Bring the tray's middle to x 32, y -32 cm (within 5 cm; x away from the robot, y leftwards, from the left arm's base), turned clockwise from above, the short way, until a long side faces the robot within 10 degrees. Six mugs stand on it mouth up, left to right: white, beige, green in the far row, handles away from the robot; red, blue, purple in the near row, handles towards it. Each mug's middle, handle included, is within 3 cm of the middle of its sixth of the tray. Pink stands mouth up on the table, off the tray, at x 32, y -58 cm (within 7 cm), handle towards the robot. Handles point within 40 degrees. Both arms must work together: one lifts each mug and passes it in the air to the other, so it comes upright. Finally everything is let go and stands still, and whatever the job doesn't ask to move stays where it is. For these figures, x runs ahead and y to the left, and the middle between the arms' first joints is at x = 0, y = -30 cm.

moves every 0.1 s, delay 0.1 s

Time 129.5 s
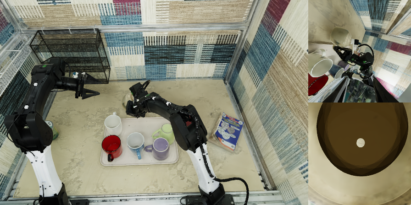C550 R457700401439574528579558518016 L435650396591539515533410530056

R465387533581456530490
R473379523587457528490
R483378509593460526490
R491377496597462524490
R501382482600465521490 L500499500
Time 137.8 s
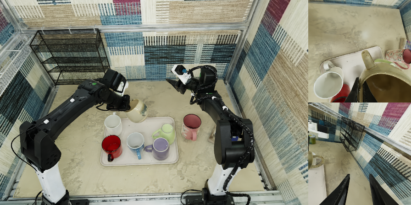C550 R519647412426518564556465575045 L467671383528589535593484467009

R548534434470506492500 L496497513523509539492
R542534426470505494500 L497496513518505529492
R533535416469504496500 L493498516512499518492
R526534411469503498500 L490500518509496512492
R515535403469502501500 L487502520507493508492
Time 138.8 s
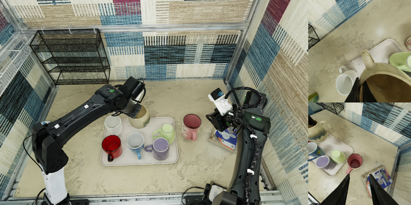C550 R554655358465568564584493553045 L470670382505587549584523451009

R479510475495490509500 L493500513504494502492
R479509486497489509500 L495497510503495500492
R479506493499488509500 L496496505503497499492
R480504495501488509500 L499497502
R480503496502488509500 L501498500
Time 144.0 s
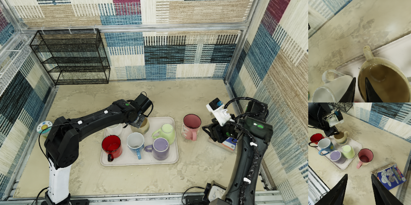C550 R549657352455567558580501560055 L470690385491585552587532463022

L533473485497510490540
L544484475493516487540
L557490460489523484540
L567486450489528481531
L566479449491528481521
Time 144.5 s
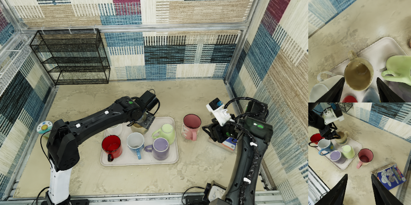C550 R549657352455567558580501560055 L486686376510589545583518447086

L562473451493527481506
L546471464496520484500
L533469476498515485500
L520470488500509488500
L513472495502506490500
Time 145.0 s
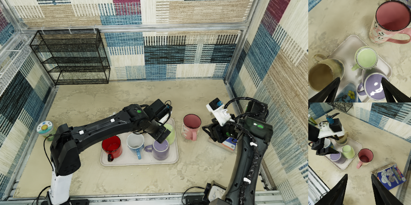C550 R549657352455567558580501560055 L501686362528590532570504429091

L510472498503505491500
L509472499503504491500
L509472499503504491500
L508472499503504491500
L508475500503503492500
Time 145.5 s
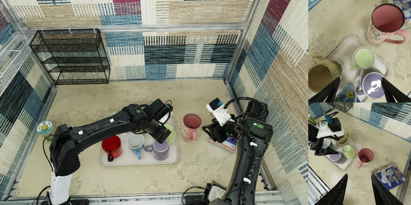C550 R549657352455567558580501560055 L502683361531589533569502428091

L506484500502502495500
L504495501
L501503500
L499505500
L499505500
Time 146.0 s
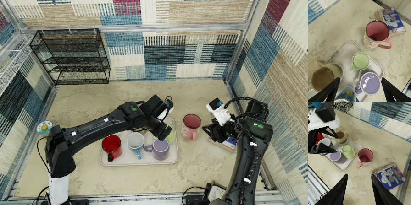C550 R549657352455567558580501560055 L504677362537586534567500426091

L499505500
L499505500
L499505500
L499505500
L499505500
L499505500
L499504500
L501505501499500500500
L504506502500499499500
L507514504
L511523506500500498500
L514536509
L515545511
L517546515499499500500
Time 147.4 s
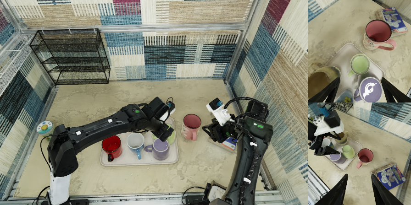C550 R549657352455567558580501560055 L507685364538586534567500426091

L518545516
L516540515500499500500
L514534514500500500500
L510522512
L508512511500499498500
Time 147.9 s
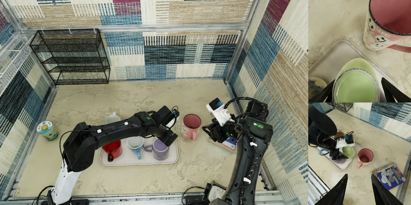C550 R549657352455567558580501560055 L512702367535588532567500426091

L503506508
L501504507
L501503506500499499460
L500502506500499500460
L503504501499501499460
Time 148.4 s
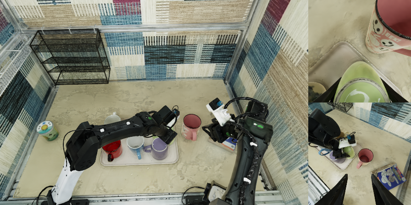C550 R549657352455567558580501560055 L512702369535587533569500427077

L503503501500501500460
L502503501500501500460
L502503501
L502503501
L500504499499500500490
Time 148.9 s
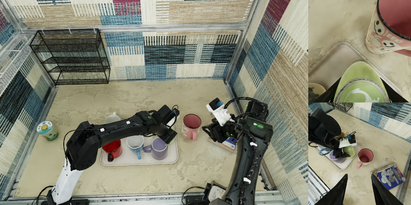C550 R549657352455567558580501560055 L512702369535588533568500427077

L498504498499500501490
L493497495497500504490
L488490491495500506490
L484468488494500508490
L479446485494500509490
L481424486494499506490
L484411487494497502490
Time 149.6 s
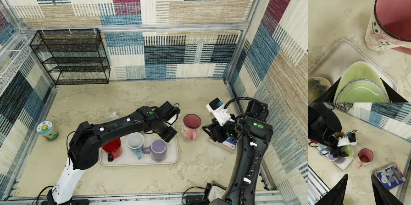C550 R549657352455567558580501560055 L511692368530591528567500426077

L491415489490491492490
R500499501 L494427490485485485490
R500496506505498498500 L487445488474478480490
R500493511509495495500 L480453490466472476490
R495486521520488490500 L473454493459469474490
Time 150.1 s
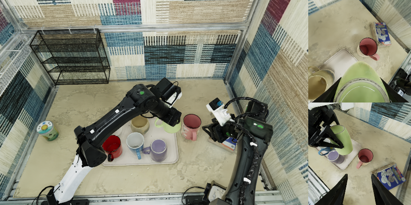C550 R549657353455567559580499560055 L514666367547587519575473439077

R489481529530480486500 L474445495457467471490
R476476532539471482500 L478427493458468467490
R468471533546467480500 L481416490459470465490
R459466528551464479500 L482413488459474464490
R455463523554463480500 L483416489459476464490
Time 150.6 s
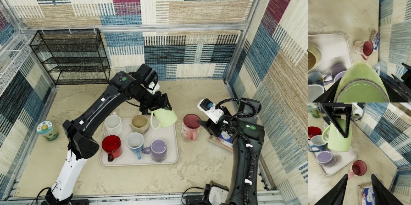C550 R540653362445550566554461575055 L505657371566575499575434501077

R452460515556463481500 L479427488458480466490
R450459507557464482500 L475436487458483468490
R448459496559465483500 L470452479461487472490
R448459487561466485500 L465464473465489476490
R450463478559469488500 L469472469475493482490
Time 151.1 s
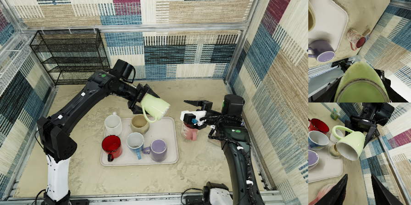C550 R520644364421523557511413549055 L494653370585551487548435559077

R453467472557470490500 L475473471483496485490
R462475471546476494500 L487467478493499487490
R470482474537481496500 L492466482498501489490
R482488482525488498500 L495464486502502490490
R489491489516493499500 L495465486503502491490
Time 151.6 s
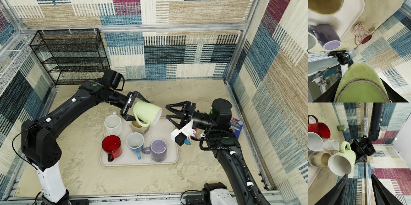C550 R506638354407505536496400503055 L489654366589544485541443572077

R495493495510497499500 L494466485502502492490
R497495498507499500500 L494467485502502493490
R498497499505500500500 L494469486502502494490
R498497500504500500500 L495477489502501495490
R498497500504500500500 L497488494
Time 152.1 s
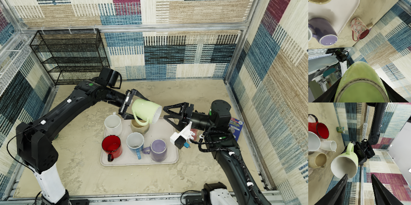C550 R505637353406503534495400497055 L488646363591538484538439570077

R498497500504500500500 L499498498
R499498500 L501504502
L501506503
L501506503
L501505503
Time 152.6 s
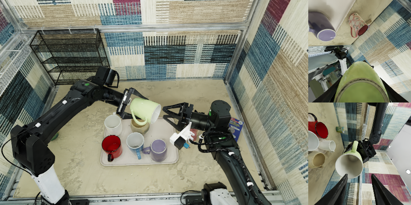C550 R504636352406502533495400494055 L487645361592537484537439570077

L501504503
L501504503
L501504503
L501504503
L500504502
R500500504499503499500 L500504502
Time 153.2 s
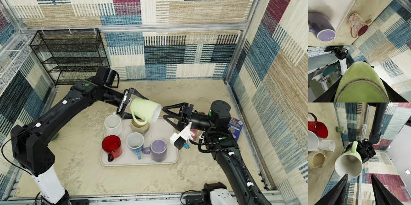C550 R504636352406502533495400493055 L487645362592537484537438569077

R500501507498505499500 L500504502
R491496511499506499500 L500503502
R483489515501506499500 L500502501
R472488517501504499500
R468488521501502500500
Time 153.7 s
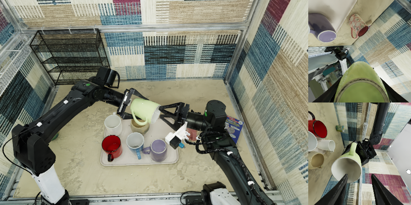C550 R498635354406503534494400493055 L487646362591537484537439570077

R473494518500501500500
R480496516500501500500
R490490510502502500500
R496485506504502501500
R499485505504502501500
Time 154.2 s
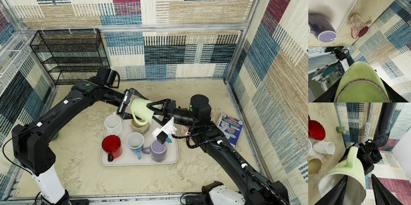C550 R490638358406507534492400497055 L487646362591538484537439570077

R500489504503501501500
R500489503503500501460
R499489502503500501460
R500491502502500501463
R500495501501500501484
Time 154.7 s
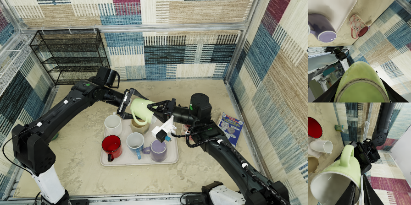C550 R490636359406506535492400496009 L487645362592537484537438570077

R500495501502500501492
R500496500501500501492 L500502499
R500496501501500501492 L500502499
R500496500 L500502499
R500496500 L499502499
R500496500 L499502500
R500496500 L499502500
R500496500 L499502499500500502518
R500496500 L499502499500500502518
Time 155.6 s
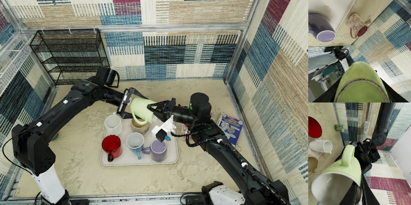C550 R490636359406506534492400495008 L487645362592536484536438570077

R501497498501499501492 L495503496499501502516
R502497495502497501493 L493500494498502501500
R509500494502498501493 L483493496
R516503493 L473487499
R520508498496502501493 L470484507506501498500
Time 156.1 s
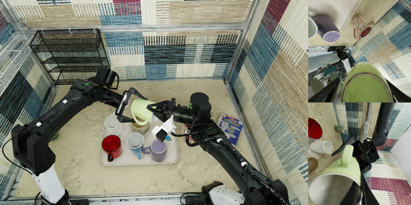C550 R491636359406506533493400496008 L483646362590540483539441570093

R520513502491505501493 L473485512511501498500
R513518511476508501493 L477494509523504501500
R508525519462511502493 L478501508534506503500
R506527531448518503493 L469509506546507509500
R506525539441523504493 L460512505555507512500
